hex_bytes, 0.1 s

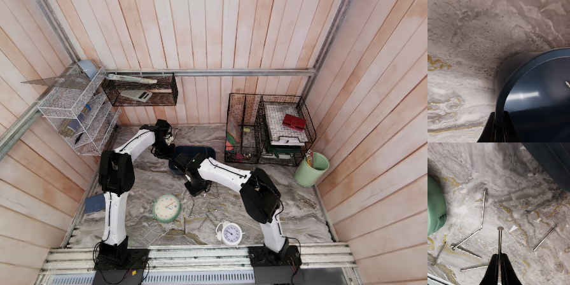R -73 798 371, -5 100 8, 78 -1 62, 2. L -234 827 572, 19 98 11, 98 -19 -5, 5. Camera 882, 0 77 63, 100 1 0

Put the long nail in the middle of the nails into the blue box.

800800800800800800FFF800800800800800800FFF
